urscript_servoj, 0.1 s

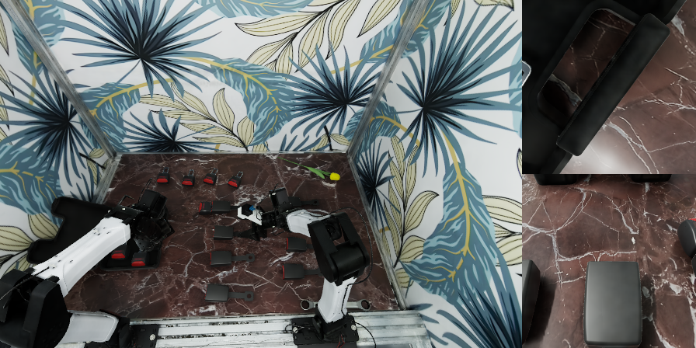R joints 18 106 54 -2 -57 -51, 322 -46 75, 3 89 -45, 100 -3 0, 66. L joints -18 83 57 -51 -7 -56, 279 231 91, 22 4 -97, 60 -79 10, 64. Camera -74 -72 894, 61 -6 -79, -4 -100 4
servoj([0.3213, 1.8496, 0.9347, -0.0278, -0.9927, -0.8864]) # right
rq_move(75) # right
servoj([-0.3187, 1.4476, 0.9967, -0.8988, -0.1152, -0.9737]) # left
rq_move(79) # left

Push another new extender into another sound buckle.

servoj([0.3215, 1.8591, 0.9395, -0.0365, -0.9897, -0.8877]) # right
rq_move(73) # right
servoj([-0.2581, 1.2413, 0.8385, -0.8170, -0.1448, -0.6561]) # left
